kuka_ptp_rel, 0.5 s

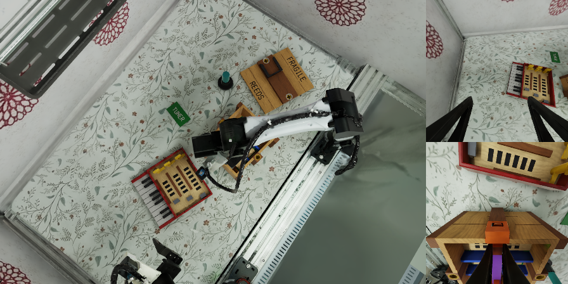R joints 45 115 94 -69 -3 -35, 266 -25 94, 0 4 -100, 99 -17 0, 13. L joints 14 50 49 -41 14 13, 270 330 227, 76 -7 -64, -10 -100 -1, 89. Camera 219 106 985, 11 -15 -98, -81 -59 0

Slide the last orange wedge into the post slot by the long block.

R: PTP_REL {A1 -0.07, A2 0.27, A3 1.88, A4 -2.49, A5 0.54, A6 0.19}
R: GRIP(28.5)
L: GRIP(89.4)
